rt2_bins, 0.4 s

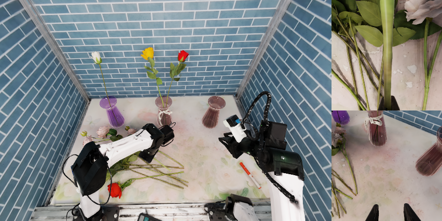R 237 -265 287, 66 44 -61, 56 -83 1, 29. L 252 81 95, 12 28 -95, 88 -47 -3, 4. Camera -60 -25 846, 63 0 -78, -2 -100 -2

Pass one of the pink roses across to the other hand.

0 128 128 128 128 128 128 179 128 128 128 127 128 127 255
